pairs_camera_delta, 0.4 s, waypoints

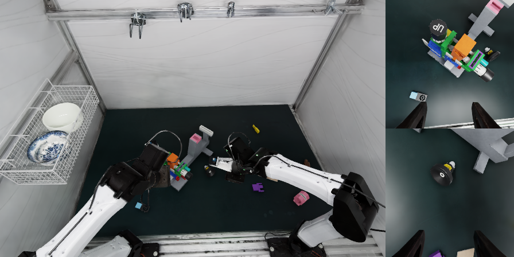R 157 173 850, -20 28 94, 25 -91 32, 62. L -120 164 714, 10 14 99, 99 -6 -9, 59. Camera 875, -1 -64 -77

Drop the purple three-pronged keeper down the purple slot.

R: position x=+66 y=+39 z=+4 rotation rx=-12.0 ry=+13.5 rz=-17.6 grip=+3 | L: position x=+0 y=+0 z=+0 grip=-1
